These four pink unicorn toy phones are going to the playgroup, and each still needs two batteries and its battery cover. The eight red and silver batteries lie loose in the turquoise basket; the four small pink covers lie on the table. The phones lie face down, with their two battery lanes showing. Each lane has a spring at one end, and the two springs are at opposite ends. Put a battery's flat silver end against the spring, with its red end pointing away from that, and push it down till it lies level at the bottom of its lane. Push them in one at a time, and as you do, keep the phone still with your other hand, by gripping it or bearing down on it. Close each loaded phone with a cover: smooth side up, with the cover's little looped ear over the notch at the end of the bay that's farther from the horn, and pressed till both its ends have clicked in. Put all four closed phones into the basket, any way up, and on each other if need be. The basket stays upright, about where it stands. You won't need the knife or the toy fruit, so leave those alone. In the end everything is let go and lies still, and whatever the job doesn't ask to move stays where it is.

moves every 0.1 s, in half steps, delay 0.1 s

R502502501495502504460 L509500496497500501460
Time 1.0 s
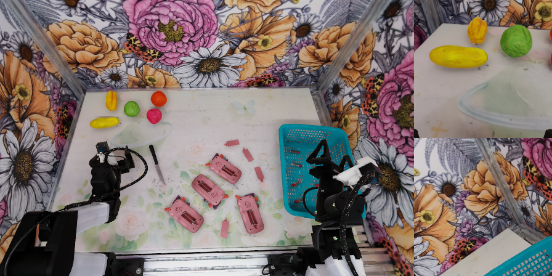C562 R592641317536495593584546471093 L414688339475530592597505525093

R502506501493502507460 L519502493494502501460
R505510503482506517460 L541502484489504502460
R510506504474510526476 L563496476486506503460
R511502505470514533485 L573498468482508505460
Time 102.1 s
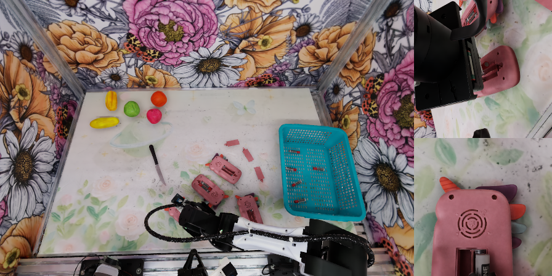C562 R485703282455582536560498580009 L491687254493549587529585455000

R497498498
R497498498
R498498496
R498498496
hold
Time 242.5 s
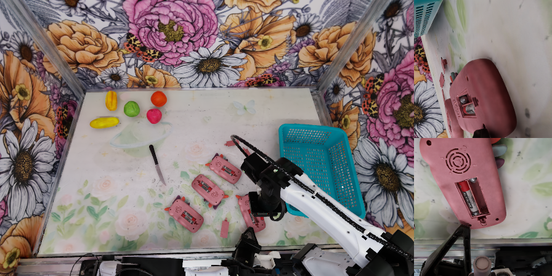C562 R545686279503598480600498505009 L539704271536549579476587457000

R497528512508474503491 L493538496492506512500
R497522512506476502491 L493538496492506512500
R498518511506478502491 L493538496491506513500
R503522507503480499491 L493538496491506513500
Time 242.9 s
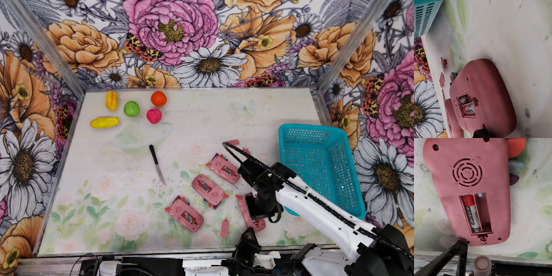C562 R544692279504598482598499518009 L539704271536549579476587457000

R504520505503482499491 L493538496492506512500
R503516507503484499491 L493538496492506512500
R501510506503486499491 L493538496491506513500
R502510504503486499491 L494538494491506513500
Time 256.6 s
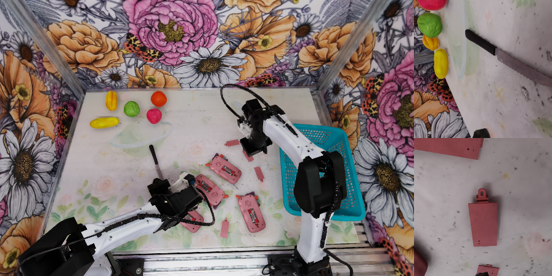C562 R545698339501600499590499543000 L454691312457552574523585453000

L423474543506478502500
L424478541506478502500
L425480543504480500500
L424478544504480500500
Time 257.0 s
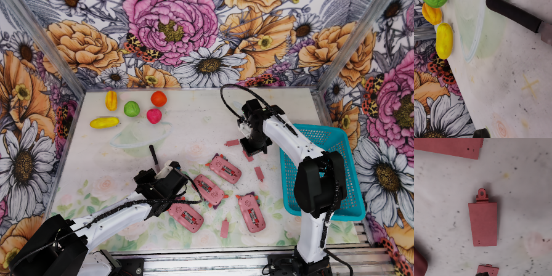C562 R545698339501600499590499543000 L440689318445551567528586458000

L426478545503480499500
L429478547503480499500
L433476552506480499500
L435478558506480499500
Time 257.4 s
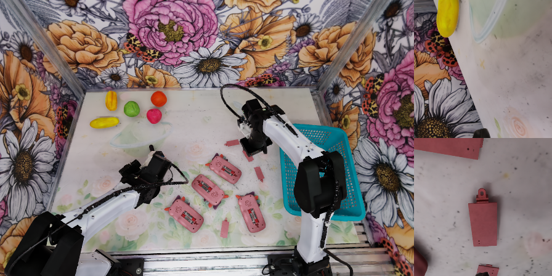C562 R545698339501600499590499543000 L426688323436550557534586462000

L433478557506480499500
L458480544506488499500
L462480540506488499500
L466480538506490499500
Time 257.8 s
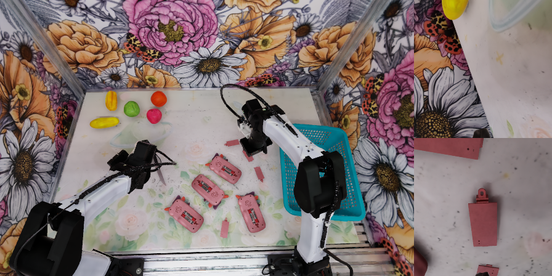C562 R545698339501600499590499543000 L415688329429550549538586466000

L462480540506488499500
L469482530506492499500
L476482527506494499500
L481482526506496499500
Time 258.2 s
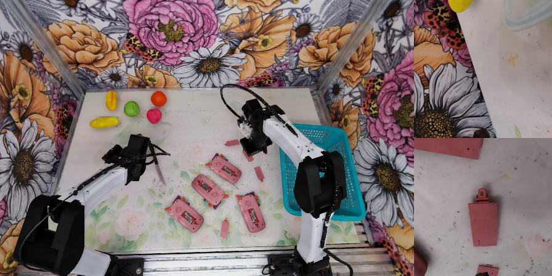C562 R545698339501600499590499543000 L409687332426550544540586469000

L479482529506494499500
L480482528506494499500
L482484524504496500500
L487484520
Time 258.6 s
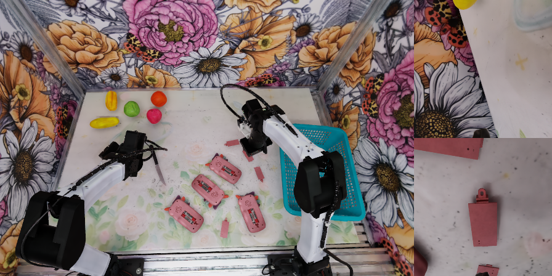C562 R545698339501600499590499543000 L406687335424550541542586471000

L485484519503498499500
L486482522504496500500
L486482522506496499500
L492486516
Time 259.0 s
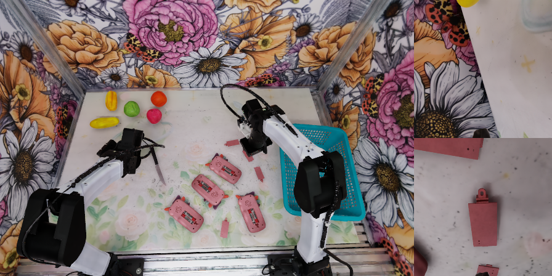C562 R545698339501600499590499543000 L404686336423550540542586472000

L495486511
L496486510
L498486511
L498486511
L499488509
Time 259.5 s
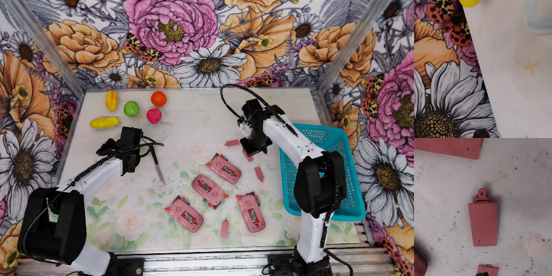C562 R545698339501600499590499543000 L403686337423550540543586473000

L498494503
hold
hold
hold
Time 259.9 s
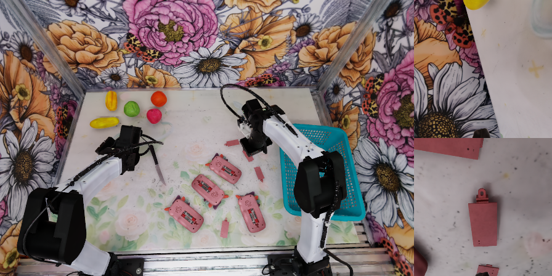C562 R545698339501600499590499543000 L403685338423550540543587474000

hold
R498514506500498500540
R498530511500494500540
R496542514500492500526
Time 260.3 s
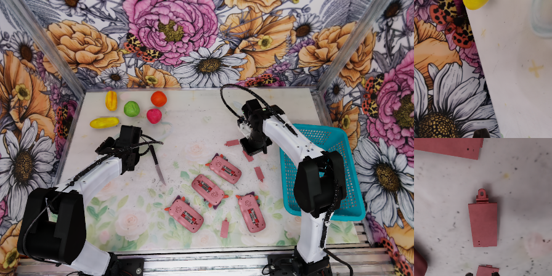C562 R545699339502600499590499543026 L403685338423550540542587473000

R496542514500492500500
R498538511502494501500
R498532506
R501528503
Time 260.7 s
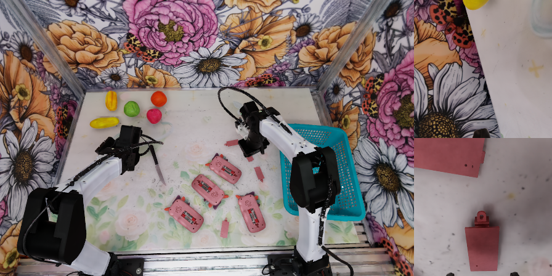C562 R544704341502600499589499545040 L403685338423550540542587473000

R502528497498496499500
R504532493
R504534490
R504532490
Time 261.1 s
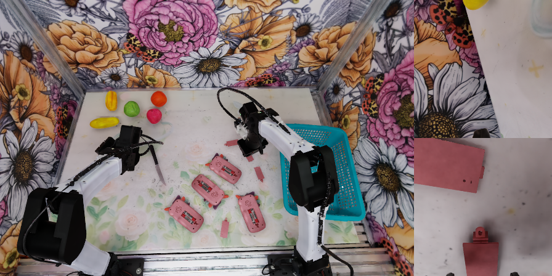C562 R544707343501600500589499546040 L403685338423550540542587473000

R505526489
R505520489
R505516489
R505516489
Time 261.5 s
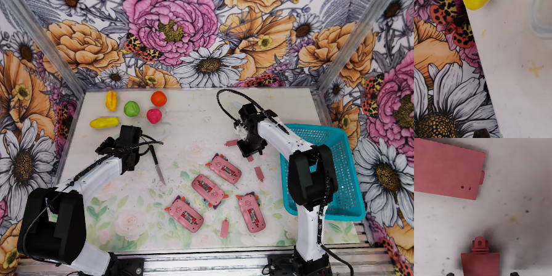C562 R544709343501600501589499546040 L403685338423550540543587474000

R506516487
R505512489
R503506492
hold
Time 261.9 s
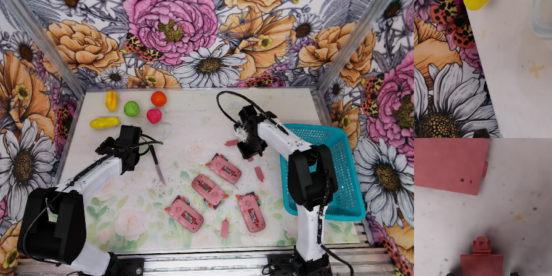C562 R544710341502600499588499547040 L403685338423550540543587474000

hold
R500500500500500500460
R500500500500500500460
R500500500500500500478
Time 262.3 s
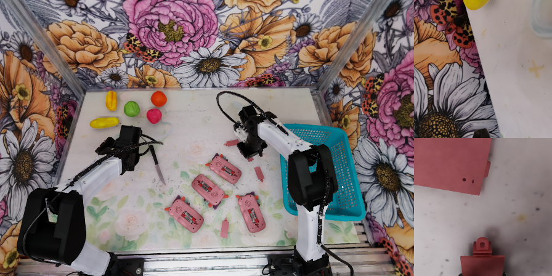C562 R544710341501600499588500547023 L403685338423550540543587474000

R501500498500500500478
R501500498500500500477
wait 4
R501486498
R501470498
R493436493500498500490
R483402486
R460398477503492502490
R440404464508488503490
